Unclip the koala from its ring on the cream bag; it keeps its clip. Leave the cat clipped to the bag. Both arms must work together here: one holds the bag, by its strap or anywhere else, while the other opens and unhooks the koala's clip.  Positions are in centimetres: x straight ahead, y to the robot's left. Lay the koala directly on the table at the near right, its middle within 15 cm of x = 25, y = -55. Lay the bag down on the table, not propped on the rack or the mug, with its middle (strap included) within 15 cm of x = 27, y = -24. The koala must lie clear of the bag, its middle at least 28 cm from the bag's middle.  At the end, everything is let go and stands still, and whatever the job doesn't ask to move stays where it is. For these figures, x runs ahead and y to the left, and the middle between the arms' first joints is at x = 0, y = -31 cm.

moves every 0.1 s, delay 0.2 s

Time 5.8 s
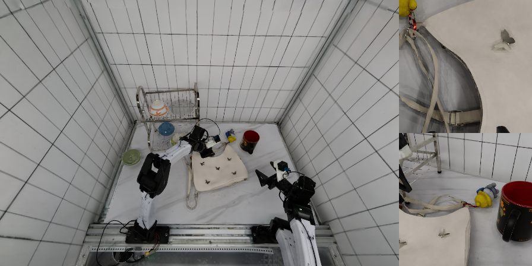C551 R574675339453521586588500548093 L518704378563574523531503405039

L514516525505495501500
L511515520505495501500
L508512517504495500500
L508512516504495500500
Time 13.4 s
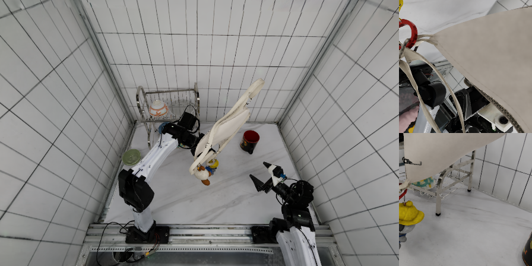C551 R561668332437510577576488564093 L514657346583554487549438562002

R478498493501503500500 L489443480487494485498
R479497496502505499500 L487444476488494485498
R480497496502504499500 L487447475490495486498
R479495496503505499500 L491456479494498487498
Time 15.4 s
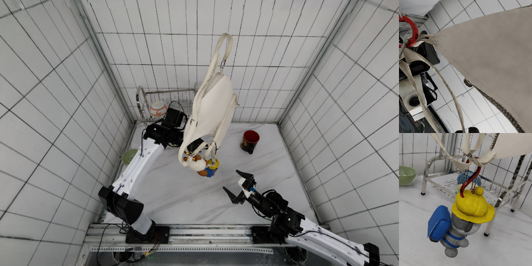C551 R528668318427509568565478573093 L508636338593536489530449581002

R501484503504502504500 L500502502
R501485502504502503500 L500503502
R501487502503502503500 L500504502
R501489501502501502500 L500504502
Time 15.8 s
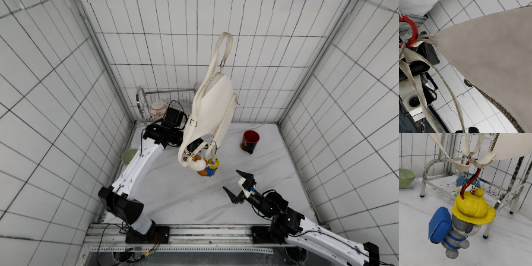C551 R528666319427507568566478572093 L508635338593536489530448580002

R500492501 L500503501
R500495500 L500502501
hold
hold
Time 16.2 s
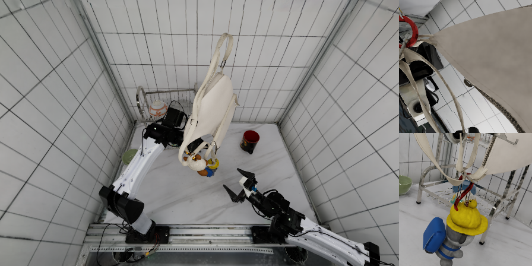C551 R528663319428504569567478571093 L508636338592536488530449580002

hold
R498502505494496502500
R495503510489493505500
R492504514484489508500
R487505510481485510500
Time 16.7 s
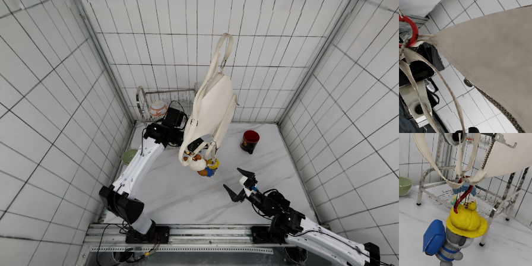C551 R529663321428504569567479571093 L508636338592537489530449580002

R485503506480481512500
R484499503481480513500
R484496502481480514500
R483496502481480514500
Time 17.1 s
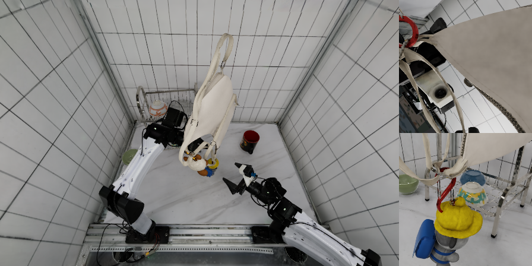C551 R528666328424512563563497577093 L508636338592537489530449580002

R484495502481480514500
R486495503481481514500
R490495498487485510500
R491493497489486510500
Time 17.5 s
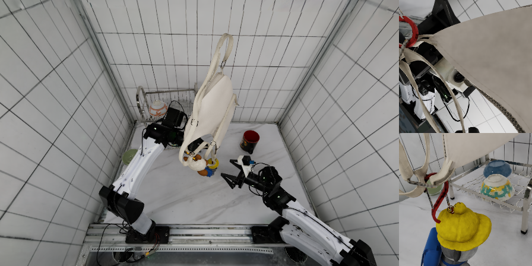C551 R524667333414515550552520583093 L508636338592537489530449580002

R492493497489487509500
R493496501488488508500
R495497499491491506500
R496497498492492506500
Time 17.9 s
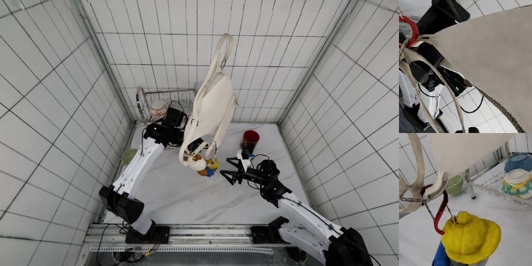C551 R522666335409512539540534585093 L508636338592537489530449580002

R496498499492492506500
R497499503490492506500
R496500504489491506500
R498498500492493505500
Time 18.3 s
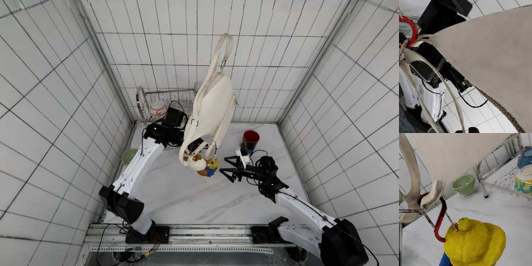C551 R521666336406510532533543584093 L508636338592537489530449580002

R499497497495495503500
R500497495498496502500
R500498496498497501500
R501499497
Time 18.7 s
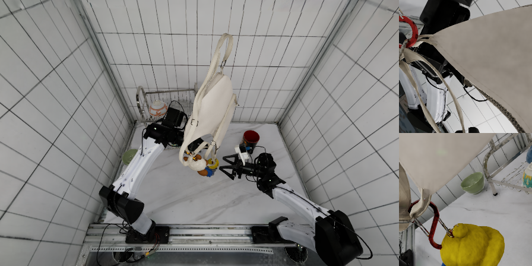C551 R520666338404509527528549582093 L508636338592537489530449580002

R501500497
R501501498
R501501498
hold
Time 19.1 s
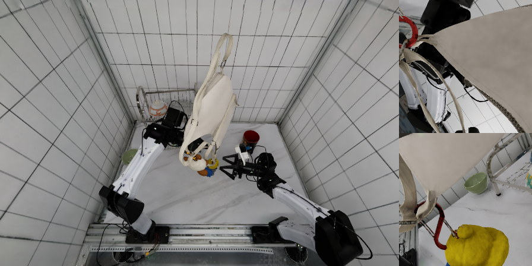C551 R520665337404508525526550583093 L508636338592537489530449580002

hold
hold
hold
R490503504500500501500
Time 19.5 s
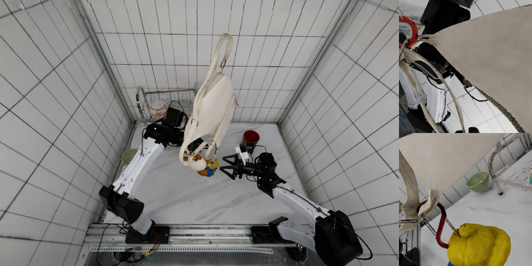C551 R520665337403508524525551582093 L508636338592537489530449580002

R481504507501499502500
R482503508
R481500508503500503500
R483495509505501503500
R482495509505501503500
R484496508504501502500
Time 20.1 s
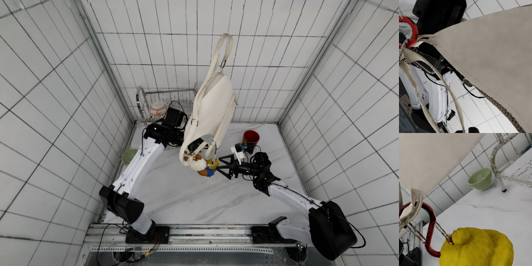C551 R515668338403508522523553582093 L508636338592537489530449581002

R486497506503501502500
R488497506503502502500
R491498505503502501500
R491498505502502501500
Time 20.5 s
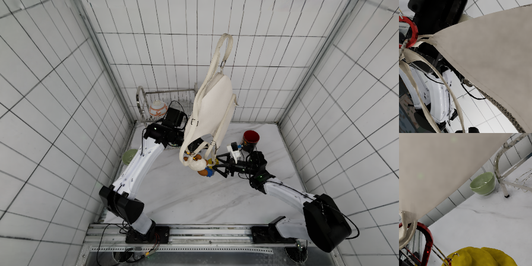C551 R511667340402506521521552583093 L508636338592537489530449581002

R490498505
R488499505
R490500504
R493500503
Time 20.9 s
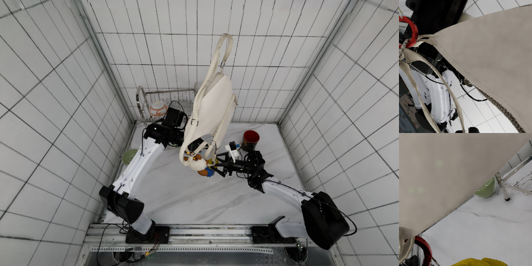C551 R509667340402506521521551583093 L508636338592537489530449581002

R495499503
R496500502
R496500502
R496500502
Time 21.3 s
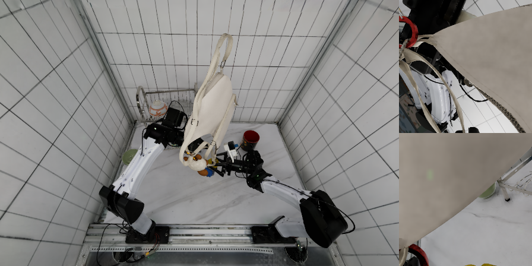C551 R508667341403506522522551583093 L508636338592537489530449581002

R496500502
R498500501
hold
hold
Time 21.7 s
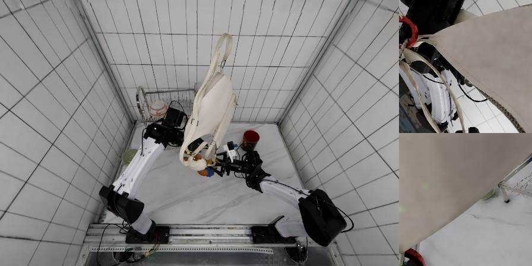C551 R507667341403505522522551583093 L508636338592537489530449581002

hold
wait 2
R500500500500500500495
R500500500500500500495
R500500500500500500490
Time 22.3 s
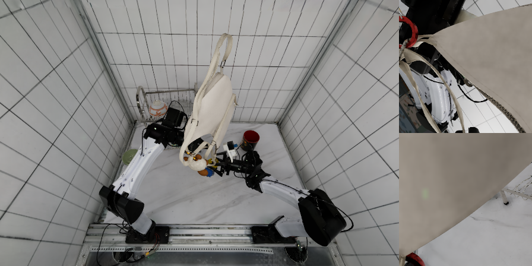C551 R507667342403505523522550584092 L508636338592537489530449581002

R500501500500500500490
R500500500500500500490
R500500500500500500490
R500501500500500500490
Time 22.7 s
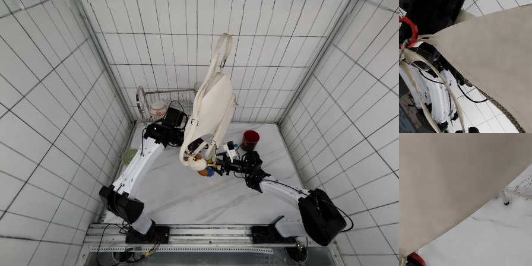C551 R507667341403505523522550584079 L508636338592537489530449580002

R500501500500500500490
R500501500500500500490
R500500500500500500490
R500500500500500500490
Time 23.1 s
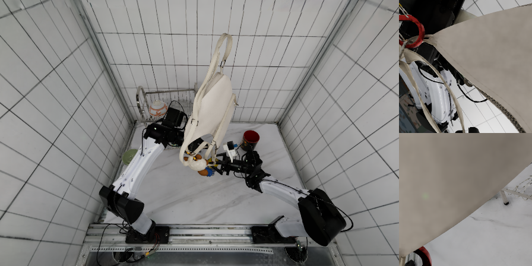C551 R507667342403505523522550584064 L508636338592537489530449580002

R501500500500500500490
R501500500500500500490
R501500500500500500495
R501500500500500500495
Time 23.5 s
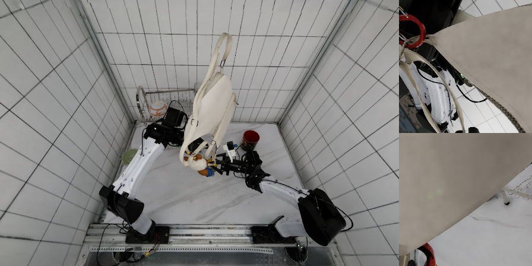C551 R507667341403505523522550584059 L508636339592537489530448580002

R501500500500500500495
R501500500500500500505
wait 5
R500499500500500500519
R500498500499500500519
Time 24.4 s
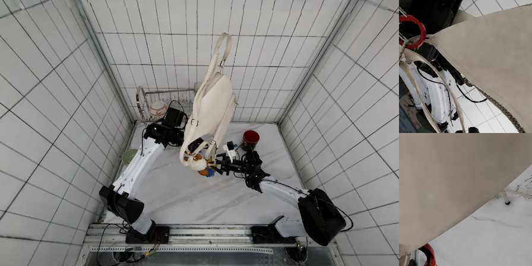C551 R507667341403505522522550584059 L508636339592537489530448580002

R499496500499500500512
R499495500 L501499502
R499495501 L501498502
R500495501 L501498502
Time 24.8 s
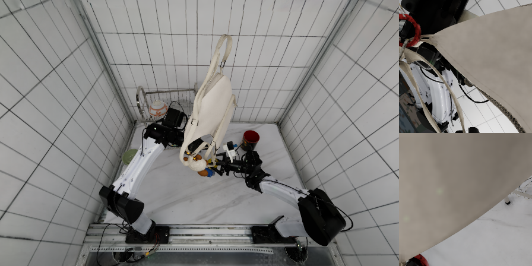C551 R507667341403505522521550584077 L508636338592538488530451581002

R500495501 L501498502
R500495501 L501498502
R499495501 L501498502
R500496501 L501498502
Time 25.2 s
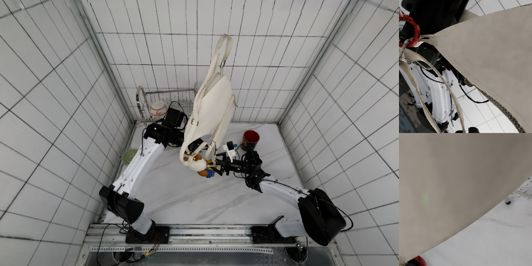C551 R507667341403505522522551584077 L508636338592538488530451581002

R500496500 L501499502
R500497500
R500497499
R500498499
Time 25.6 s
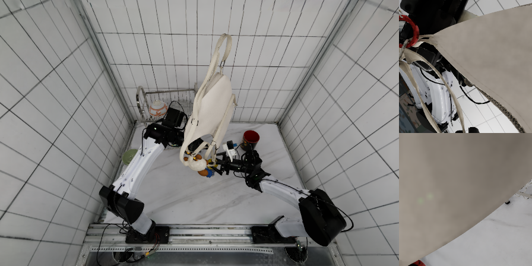C551 R506666342403505523522551583077 L508636338592537489530450581002

hold
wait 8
R500498500500500500495
R500499500500500500495
R500499500500500500490
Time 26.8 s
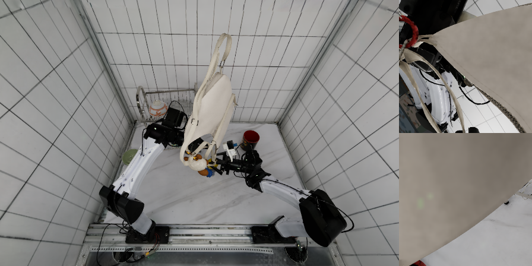C551 R507666342403506523523551583076 L508636338592537489530449581002

R499500500500500500490
R499501500500500500490
R499501501500500500490
R500502501500500500490 L499501498
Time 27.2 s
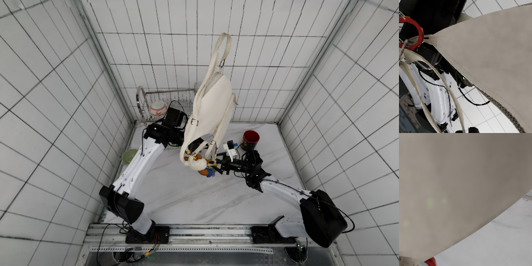C551 R507665341403505523522551583064 L508636339592537489530448580002

R500502501500501500490 L499501498
R500501502500501500490 L499501498
R500502502500501500495 L499501498
R500501502500501500495 L499501498
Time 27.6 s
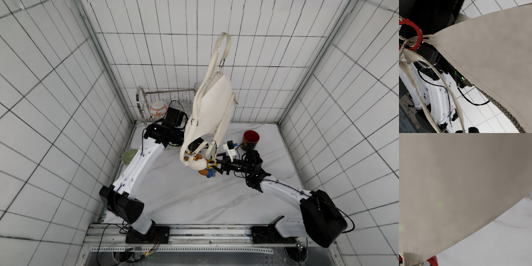C551 R507665341403505522521551583059 L508636339593536489530448580002

R500502502500501500495 L499501498
R500502501500501500505 L499501498
R500501502 L499501498
L499501498
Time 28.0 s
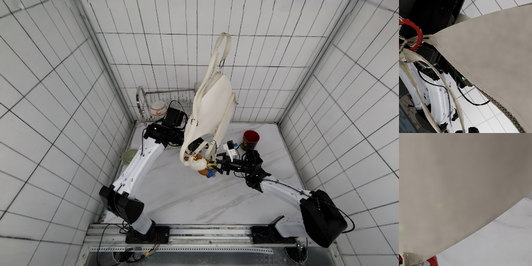C551 R507665341403505522521551583059 L508636339593536489530448580002

L499501498
hold
hold
hold
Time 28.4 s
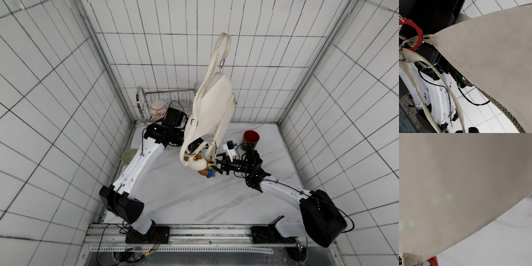C551 R506665341403505522521551583059 L508636339592537489530448580002

hold
R500501500
R500502498500500500500
R501502499500502500500
R503502499500504501500
R504501500501507501500
R506501500500510501500
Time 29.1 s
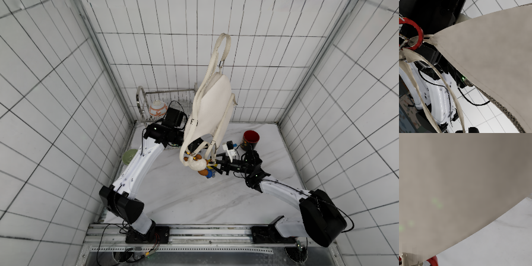C551 R506666341403505522522551584059 L508636339592537489530449581002

R507500500500511501500 L500498501
R508500500499512501500 L500498502
R508500500500513501500 L501498502
R508500500500514502500 L501498501
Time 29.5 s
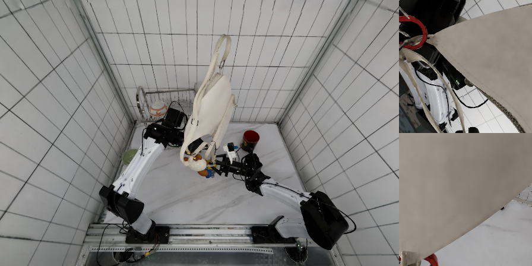C551 R506666341405503530528549582059 L508637338592538489530450581002

R509500500500515502500 L501498502
R509500501500515502500 L500498502
R509500501500514502500 L500498503
R510500501500514502500 L500498503
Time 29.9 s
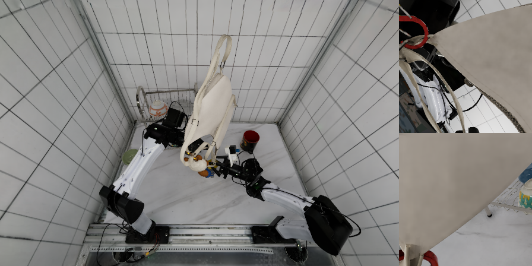C551 R507666341409502542538549579059 L508637338592537488531451581002

R510500502500514502500 L500498503
R510501502500514502500 L500498503
R510500502500512501500 L500498503
R509500503499511501500 L500498503
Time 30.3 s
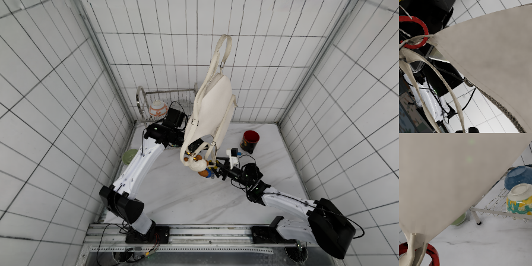C551 R509666341415500553546548574059 L508636338592537488531451581002

R508500502499509501500 L500498502
R507501501499506501500
R506502500499504501500
R506502500
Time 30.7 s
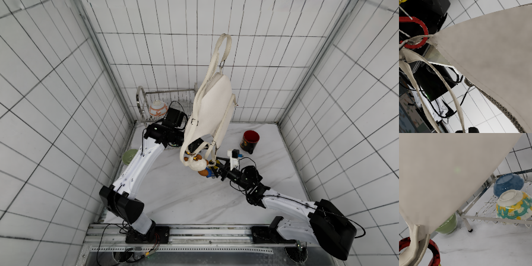C551 R509665342420499560552548571059 L508636338592537489530449581002

R505502499
R504502499
R502502499
R502502500
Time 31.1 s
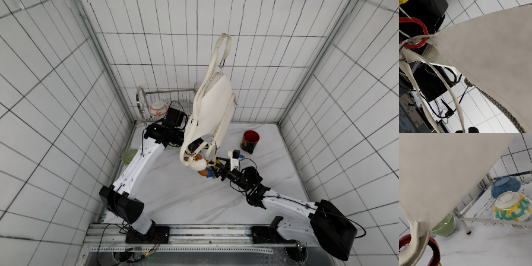C551 R510665342421498561553549570059 L508636338592537489530449580002

R501502500
R501502500
R501502500
R501502500
R500502501
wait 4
R499502499
R498502497
R497503496
R497503495
R497503496502500503500
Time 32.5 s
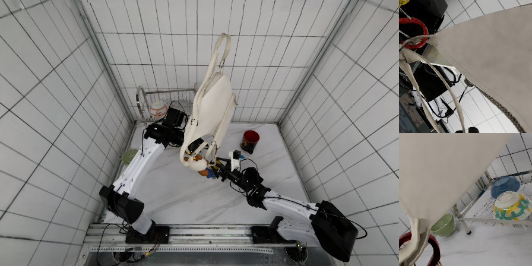C551 R511665342422498562553549569059 L508636338592537488530449580002

R497502497504500505500
R497500498506499507500
R497499499506499508500 L500499502
R497499499506499509500 L500499501
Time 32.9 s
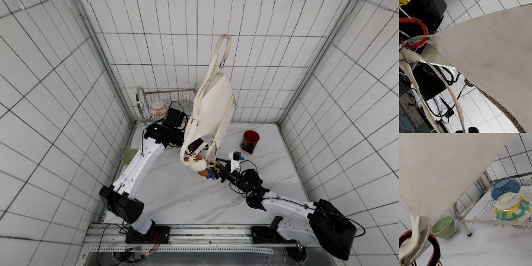C551 R510666341422495563553549569059 L508636338592537488531450581002

R498498498507499509500
R498498498505500506500
R499497497503500504500
R499498497
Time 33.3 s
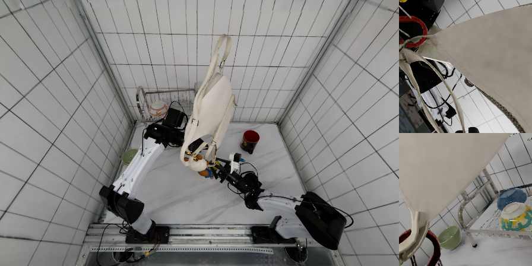C551 R510666341423486562549549572059 L508636338592538489531450581002

R499499497
R498499497
R498500497
R498500498
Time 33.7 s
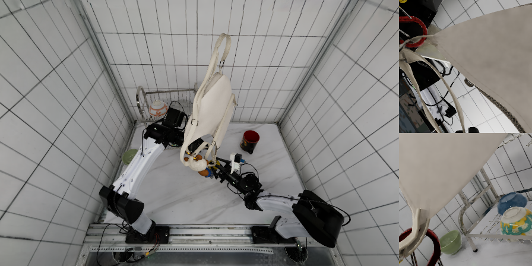C551 R510665342424483563549550572059 L508636338592537489530449581002

R498501498
R498501499
R498501499
R498501499
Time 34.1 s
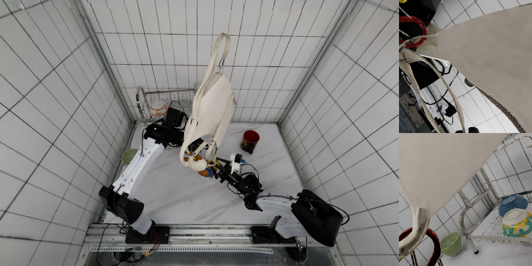C551 R510665341424482563548549572059 L508636338592537489530449580002

R499501499
R499501499
R499501499
R499501499
R499501499
hold
R498501497
R497502496
R497502495
R496502495
R497501496
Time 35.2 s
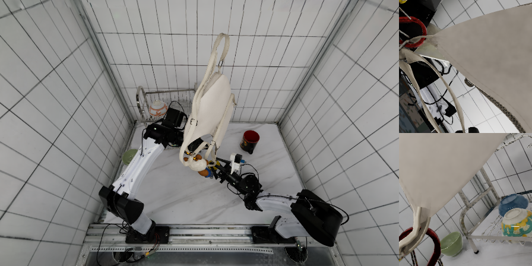C551 R510665341424482563548550572059 L508636338592537489530449581002

R498500497
R498500497
R498500497
R498500497
